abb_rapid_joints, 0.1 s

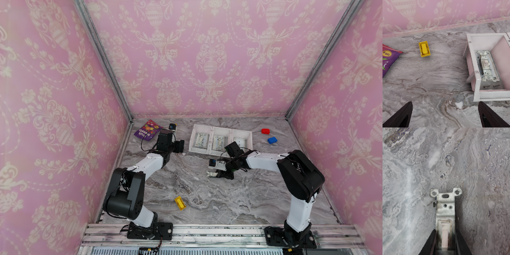R joints 35 110 61 -19 -27 -47, 281 -12 26, 0 57 -82, 100 -3 -3, 22. L joints -10 87 47 4 0 0, 418 228 140, 80 -14 -59, -18 -98 0, 80. Camera -134 88 897, 65 5 -76, 5 -100 -3
T_ROB_R: MoveAbsJ [35.0,110.1,61.1,-18.8,-27.5,-47.4], vmax, fine, tool0;
T_ROB_R: g_MoveTo 21.6;
T_ROB_L: MoveAbsJ [-10.5,86.6,47.0,3.9,-0.2,-0.4], vmax, fine, tool0;
T_ROB_L: g_MoveTo 80.5;

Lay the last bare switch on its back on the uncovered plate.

T_ROB_R: MoveAbsJ [34.9,108.8,61.5,-20.2,-27.3,-47.3], vmax, fine, tool0;
T_ROB_R: g_MoveTo 0.0;
T_ROB_L: g_MoveTo 80.4;
